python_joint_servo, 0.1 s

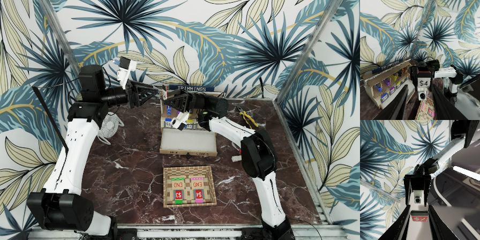R joints 31 130 106 83 -65 -99, 367 92 386, -27 90 34, -83 -40 40, 31. L joints -3 85 92 -22 62 -10, 374 138 424, 39 -91 -13, -82 -41 41, 44. Camera -115 58 879, 62 -2 -78, -1 -100 2
right.servo_j([0.537, 2.273, 1.843, 1.441, -1.142, -1.736])
right.gripper.move(0.031)
left.servo_j([-0.055, 1.476, 1.610, -0.391, 1.083, -0.173])
left.gripper.move(0.044)

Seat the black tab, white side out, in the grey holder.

right.servo_j([0.540, 2.299, 1.844, 1.444, -1.147, -1.756])
right.gripper.move(0.028)
left.servo_j([-0.055, 1.479, 1.612, -0.394, 1.080, -0.166])
